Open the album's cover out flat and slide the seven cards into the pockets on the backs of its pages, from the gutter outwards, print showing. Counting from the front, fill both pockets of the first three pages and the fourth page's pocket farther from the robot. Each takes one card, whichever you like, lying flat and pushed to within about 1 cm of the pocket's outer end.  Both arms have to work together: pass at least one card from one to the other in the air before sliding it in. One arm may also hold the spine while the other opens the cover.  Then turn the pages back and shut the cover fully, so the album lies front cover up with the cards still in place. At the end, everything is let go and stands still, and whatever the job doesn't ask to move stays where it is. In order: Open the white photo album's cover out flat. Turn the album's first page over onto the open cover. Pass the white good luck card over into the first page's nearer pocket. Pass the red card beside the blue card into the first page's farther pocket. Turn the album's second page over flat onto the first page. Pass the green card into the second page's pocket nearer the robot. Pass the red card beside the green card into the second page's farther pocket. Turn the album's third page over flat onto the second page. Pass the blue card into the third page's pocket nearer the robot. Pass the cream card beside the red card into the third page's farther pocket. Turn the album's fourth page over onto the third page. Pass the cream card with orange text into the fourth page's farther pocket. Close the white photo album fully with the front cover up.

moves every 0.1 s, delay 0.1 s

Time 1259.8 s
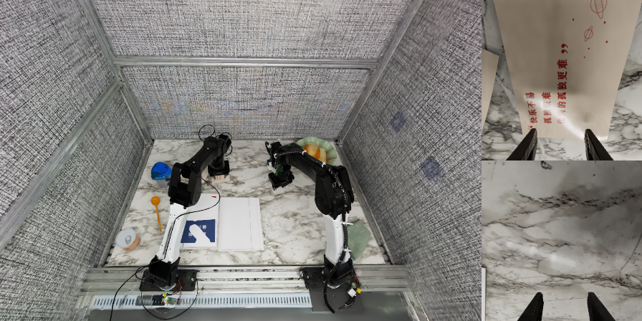C550 R545702381501600498594500535041 L472709400500600504599500514045

R504493502 L497515499
R500494502 L497516497
R500495501 L497516497498501501500
R500495501 L497512498
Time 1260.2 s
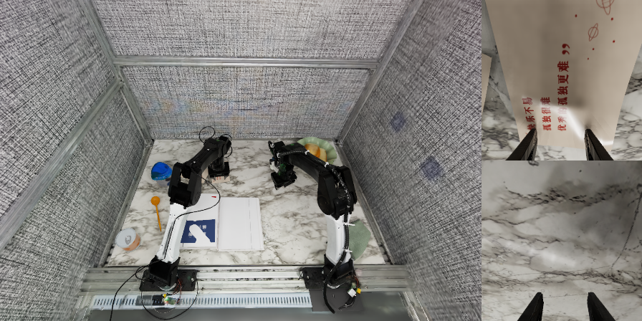C550 R547702381501600499594500535041 L472712400499600503599500514045

R500495501 L498511498498501501500
R500495501 L497513497497501501500
R500496501 L497513497497501501500
R500498500 L497513497
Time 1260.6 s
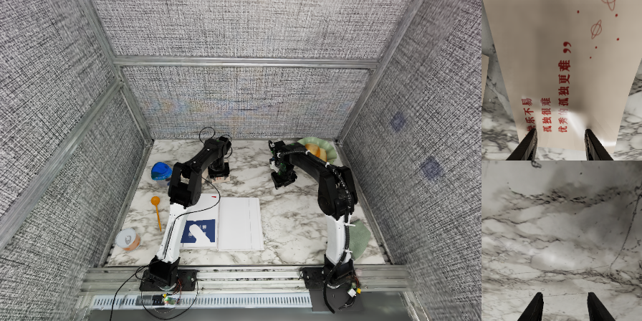C550 R547701381500600500593500536041 L472712399499600503599500514045

L498513498
L498513498
L498513498
L498513498
L497512498
L497512497
L497512497
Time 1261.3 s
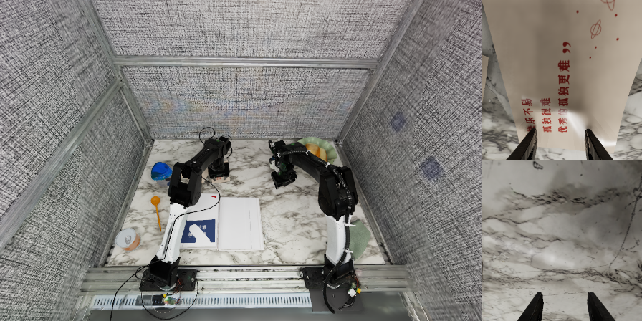C550 R547700381500600500593500537041 L472712399499600503599500513045

L497511497
L498511497
L498511497
L497511497
L498511497
L498511497
L497511497
L498511497
L498511497
L502511495498501501500
L506511493
L515510489498503501500
L523510486498504501500
L531510482498505501500
